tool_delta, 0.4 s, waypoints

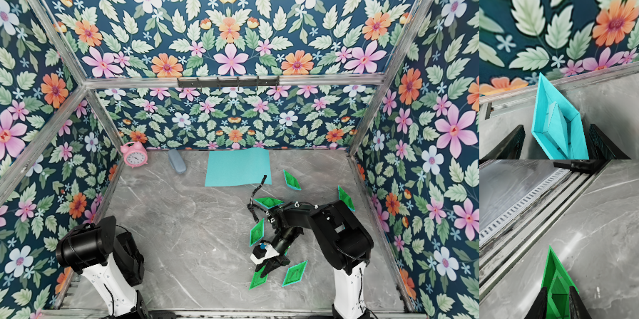R 44 860 236, -59 53 -61, -61 19 77, 21. L -532 878 313, -89 34 31, 33 0 94, 66. Camera 910, -2 76 65, 100 3 0

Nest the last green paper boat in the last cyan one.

R496498504500500502499 L500500500500500500499
